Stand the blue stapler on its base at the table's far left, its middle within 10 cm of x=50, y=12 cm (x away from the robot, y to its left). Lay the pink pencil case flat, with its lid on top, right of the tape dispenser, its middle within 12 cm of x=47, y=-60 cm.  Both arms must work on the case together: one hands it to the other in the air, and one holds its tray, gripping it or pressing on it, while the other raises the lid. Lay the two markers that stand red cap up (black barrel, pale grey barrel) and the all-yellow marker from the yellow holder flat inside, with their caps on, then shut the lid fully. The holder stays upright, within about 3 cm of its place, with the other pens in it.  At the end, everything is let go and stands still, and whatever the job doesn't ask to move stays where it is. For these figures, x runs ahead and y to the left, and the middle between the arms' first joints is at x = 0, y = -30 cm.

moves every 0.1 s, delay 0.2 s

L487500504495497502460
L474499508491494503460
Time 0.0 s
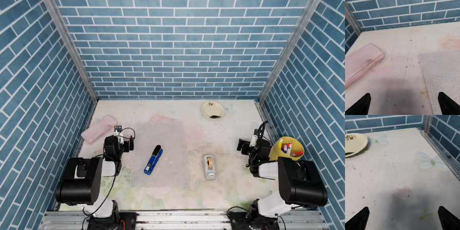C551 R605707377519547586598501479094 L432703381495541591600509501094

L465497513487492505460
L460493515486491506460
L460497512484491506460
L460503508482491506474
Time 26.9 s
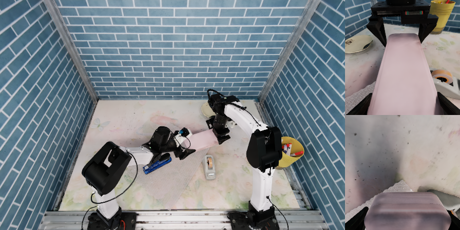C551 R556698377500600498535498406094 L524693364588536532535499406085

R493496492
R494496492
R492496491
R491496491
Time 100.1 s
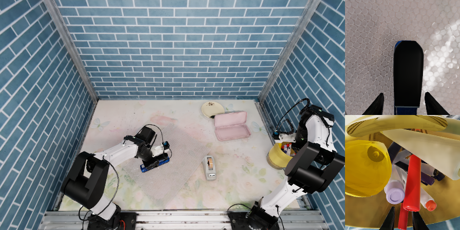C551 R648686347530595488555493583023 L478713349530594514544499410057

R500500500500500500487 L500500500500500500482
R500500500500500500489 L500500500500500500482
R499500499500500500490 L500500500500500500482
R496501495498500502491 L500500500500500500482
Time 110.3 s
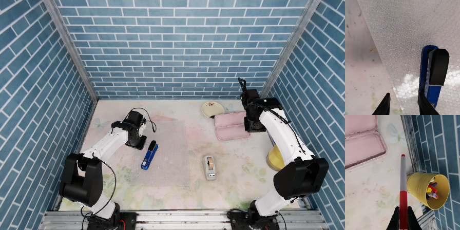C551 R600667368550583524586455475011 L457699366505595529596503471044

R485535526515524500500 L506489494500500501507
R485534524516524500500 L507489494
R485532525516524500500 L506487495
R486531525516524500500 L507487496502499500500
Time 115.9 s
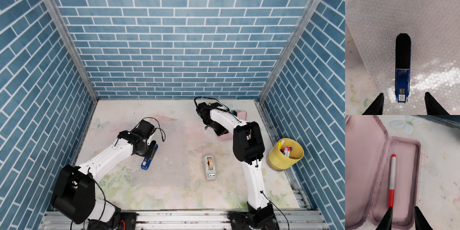C551 R577703391565574518534493406029 L469698355510594533595501469057

R529469489499487509500 L500515504
R526469490500486510500 L500515504498502500500
R525468491500485510500 L500515505498502501500
R526467489500485510500 L500515504498502501500
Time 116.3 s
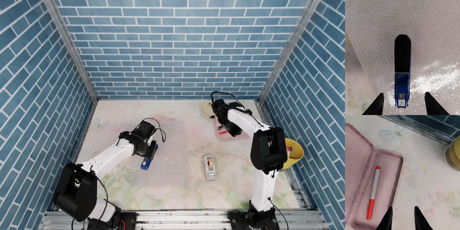C551 R589694383558579517541489409029 L469700356510594533595501469057

R527467489500485509500 L500515504498502500500
R527468488500485509500 L500515504498502500500
R526470487499485509500 L500515504498502500500
R527471486499484509500 L500515505497502500500
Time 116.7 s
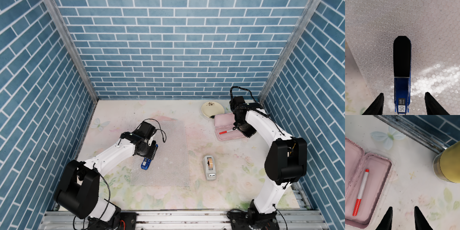C551 R600687376549585518551488415029 L470703357510594533595501468057

R527472483498484509500 L500516504497502500500
R527473481498483509500 L500516504497502500500
R527474481498483509500 L500515504
R527474482498482509500 L500515504
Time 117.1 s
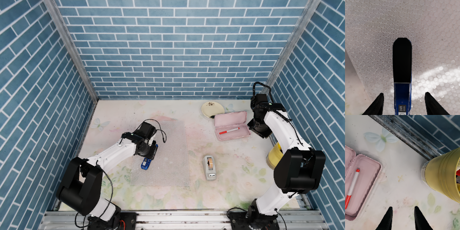C551 R609682371540590518559489420029 L470705358510594533595501467057

R527472483499482509500 L499515504
R528472484500481509500 L499516503
R527474484501482508500 L499516503
R517479491503484505500 L499514502
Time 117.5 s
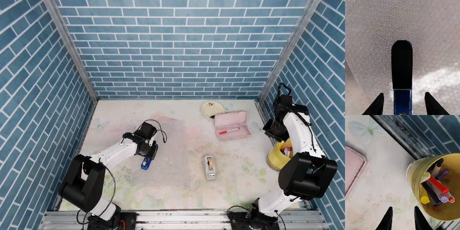C551 R622678362527596512569490429029 L470707359511594532594501467057

R513484493503485504500 L500512502
R513486495503487504500 L499512502
R515485497503488504500 L499512502
R517486498503490502500 L499513501498502501500
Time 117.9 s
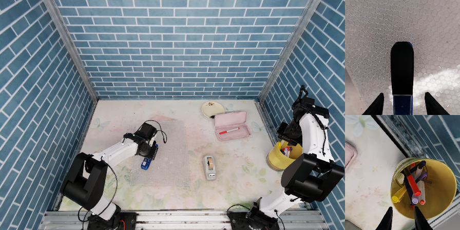C551 R629676355518598510577493437029 L470709360511594533594501467057

R510489502504492501500 L499511500498502501500
R505494504504493500500 L499511500497502501500
R504496506505495500500 L499511500497502501500
R505498506505496499500 L499511500497501501500
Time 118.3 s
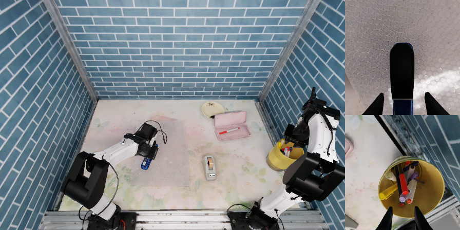C551 R633675352513599509581494442029 L470710360511594533594501466057

R506501506505497499500 L499510501
R506503506505498499500 L499510501
R507503507506498499500 L498511501
R507500509506498499500 L498510500
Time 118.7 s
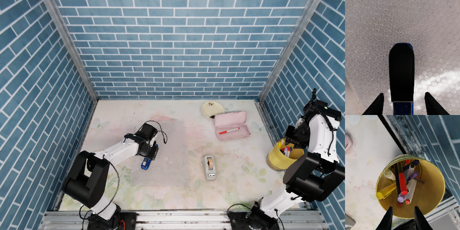C551 R634676351511599508583495445029 L471711360511594533594501466057

R506497510507498498500 L498510500
R505495511507498498500 L498509499
R505495510506499498500 L498509499497501501500
R504494509506499498500 L498510499497501501500
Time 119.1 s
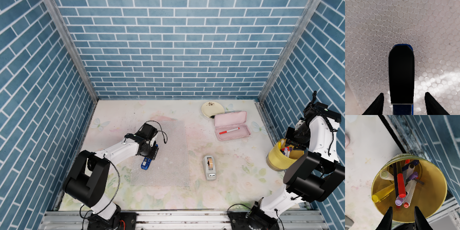C551 R634678350510599508584496446029 L471711361511594533594501466057

R504494509506499498500 L498510499497501501500
R504494508505499498500 L498508499
R503495506504500498500 L499504499
R502495503503500499500
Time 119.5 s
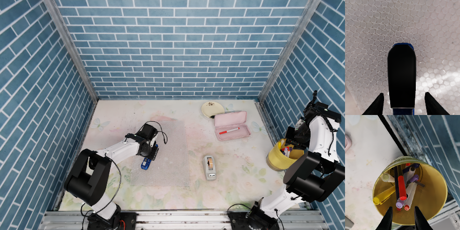C551 R635678351510599510584497446029 L471713361510594532594501466057

R501496502
R500496500
R500496500
R500496500
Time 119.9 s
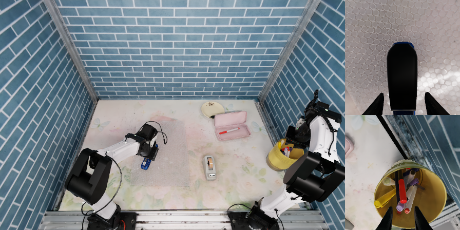C551 R636678353511599513584498446029 L470714360510595531594501465057

R500496500
R500496500
R500497500
R500497500
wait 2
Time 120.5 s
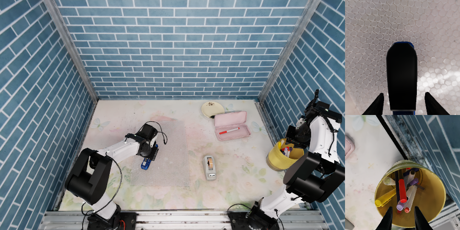C551 R636677353511598513584498446029 L470714360510595530594501465057

hold
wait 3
R500504500 L499500500500500500491
R501506501502500501500 L499500500500500500491
R501510502 L500500500500500500482
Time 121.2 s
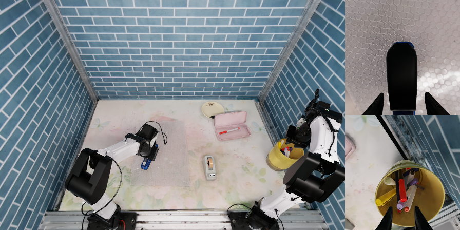C551 R636677353512598514584498446029 L470714360510595530594501465055

R502514503 L500499500500500500482
R501517503 L501499500500501500482
R502518504 L501499500500501500482
R502519504 L501499500500500500482
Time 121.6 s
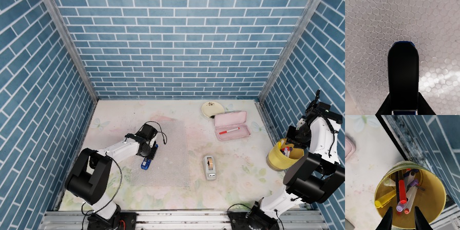C551 R636678353511598515584499446029 L470714360510595530594501465031

R502519504 L501499500500500499484
R503520504 L501499500500501499491
R503519504 L501499500500501499491
R502516504 L500487501500500499491
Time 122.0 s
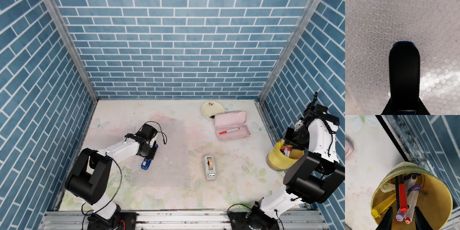C551 R636682354511598515584499446029 L470714360510595530594501465024

R502513503 L498474502
R501511502 L497465503
R500511501 L497459505
R500511500 L498457508504500499490
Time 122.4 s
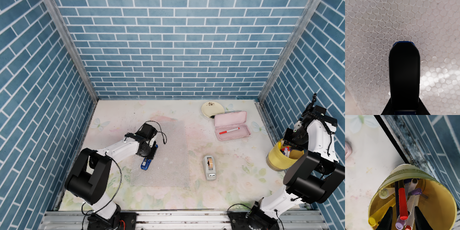C551 R637683354512598516584499446029 L470713360510596528594500465024

R500511500 L499464507505500499490
R500509500 L499468506505500499490
R500506501 L498471505505500499490
R500505500 L499470507505500499490
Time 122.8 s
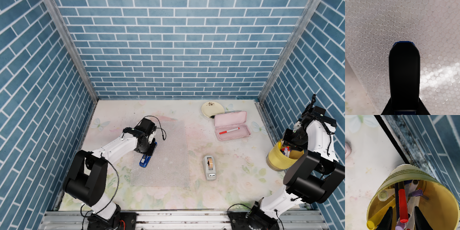C551 R636684354511598516584499446029 L469706360510596526594500465024

R500504500 L499468509506499498490
R500503500 L500468510507499498490
L500469509507499498490
L500469508506499498490
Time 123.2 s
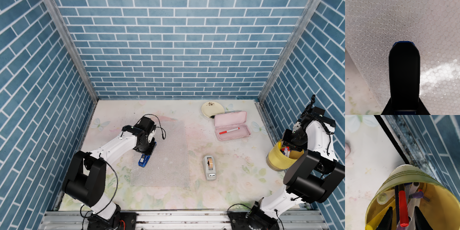C551 R637686355511598516584499446029 L468704360509596525593500464024

L500471509506499498490
L500474509507499498490
L500477508507500498490
L500479507506500498490
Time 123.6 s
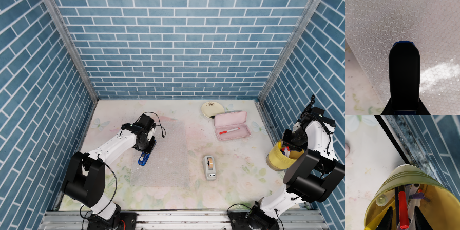C551 R637686355511598516584499446029 L468701360509596525594500465024

L500479507507500498490
L501479508507499498490
L501480508507499498490
L501486507505499499490
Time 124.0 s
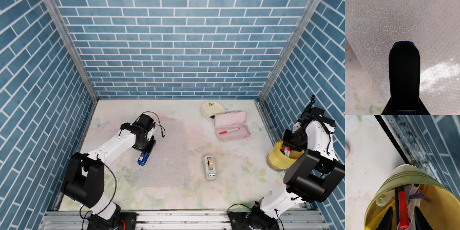C551 R637686355511598516584499446029 L468699360509596525593500464024

L500495504
hold
L499502500
L499502500
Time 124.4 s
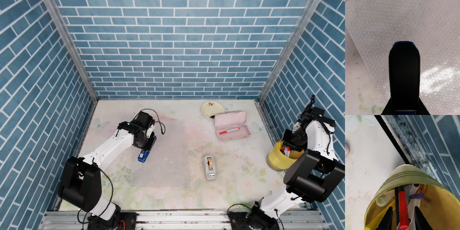C551 R637686355511598516584499446029 L469695362512595530593500464024

L499502500
L500502500
L500502500
L500502500
L500502500
L500502500
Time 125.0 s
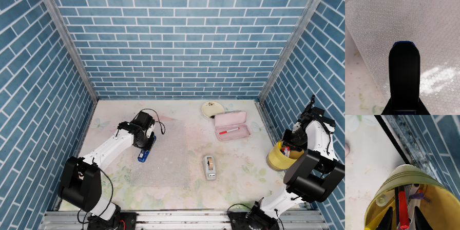C551 R637686355511598516584499446029 L468695362511595531594501465024

L500502500
R500499500500500500491 L488503508
R500499500500500500491 L476505516
R500499500500500500483 L466506523
R500499500500500499486 L466506526
R500500500500500499489 L470503528501505499490
R501500500500500499491 L472501528502506498490
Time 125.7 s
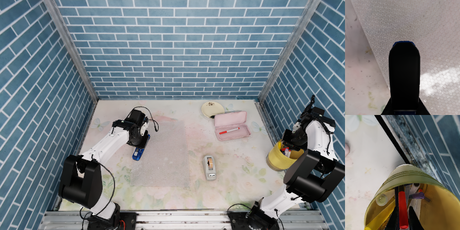C551 R636686355511598515584499446013 L459696366508595530595502470024

R501500500500500499495 L472501529502507498490
R500500500500500499495 L471502528502507498490
R500500500500500500495 L471503528501507498490
L471504527501506498490
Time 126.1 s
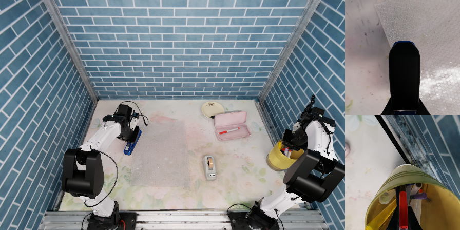C551 R636686355510598516584500446012 L447697374507595530596502471024

R499493498 L471504526501506498490
R498486496 L471504524501506498490
R496476494500500499490 L471504524500506497490
R494469491 L471505524500506497490
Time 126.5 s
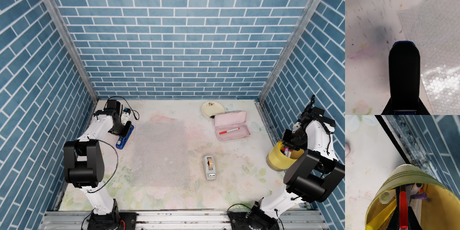C551 R636686355510598515584500446012 L435699383507595531596502471024

R492463488501500498490 L471506523499506497490
R490458484502500498490 L472507521499506497490
R488456482503500497490 L472507520499506497490
R487456480503500497490 L472508520499505497490
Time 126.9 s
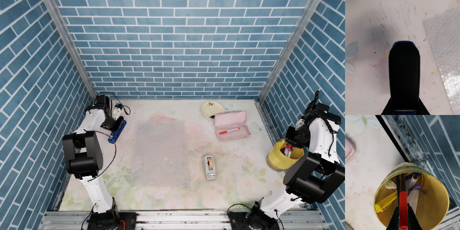C551 R636678354512598517584499446012 L422700392507595532595503470024

R486459479503500497490 L476514520498505497490
R485461478503501496490 L480521519498505496490
R488474483 L491519511498505496490
R488477483501501497490 L500523505498505496490
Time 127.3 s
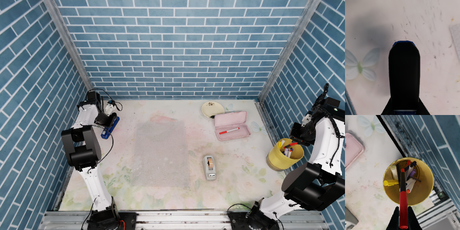C551 R633664349515596522584499446012 L410702400507594532595503470024

R488479485502500497490 L506522503499505496490
R488478486502501497490 L507523506500504496490
R491482489503501497490 L507521505500504496490
R492484491503501497490 L508519503500503496490
